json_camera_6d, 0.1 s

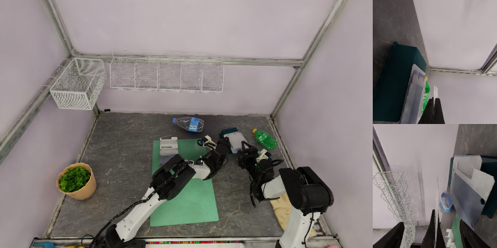R 281 120 935, -24 -69 69, -3 71 70, 73. L 211 82 979, 42 -57 71, 11 -74 -67, 1. Camera 881, 6 -66 -75
{"right": {"position": [0.281, 0.120, 0.935], "rotation": [0.970, -0.150, 0.190, -0.028, 0.710, 0.703], "gripper": 0.073}, "left": {"position": [0.211, 0.082, 0.979], "rotation": [-0.900, -0.360, 0.245, 0.114, -0.738, -0.665], "gripper": 0.001}}

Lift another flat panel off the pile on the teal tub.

{"right": {"position": [0.274, 0.118, 0.939], "rotation": [0.968, -0.145, 0.207, -0.039, 0.724, 0.689], "gripper": 0.072}, "left": {"position": [0.211, 0.082, 0.979], "rotation": [-0.899, -0.361, 0.246, 0.115, -0.738, -0.665], "gripper": 0.000}}
